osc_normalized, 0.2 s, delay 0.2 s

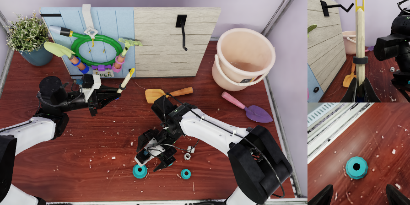R 172 -36 62, -40 50 -76, 76 65 2, 81. L 348 68 205, 23 -97 -4, -97 -23 -2, 11. Camera -7 -7 861, 44 -6 -90, -2 -100 5

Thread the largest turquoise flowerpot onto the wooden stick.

[0.000, 0.000, 0.000, 0.000, 0.000, 0.000, -0.82, -0.003, 0.001, -0.002, 0.001, -0.001, 0.004, 1.00]
